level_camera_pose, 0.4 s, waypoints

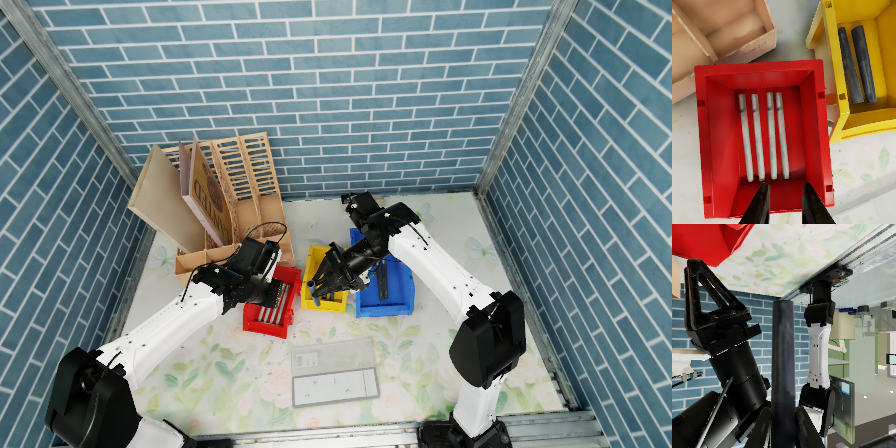R -54 628 321, -81 45 -37, 43 1 -90, 14. L -175 760 382, 16 90 40, 96 -5 -27, 20. Camera 888, -2 79 62, 100 2 0
R487657330419545463543501410014 L456690345516590540596495473020

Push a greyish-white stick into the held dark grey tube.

R487657330419545462543501410000 L454694346509596528597498477021
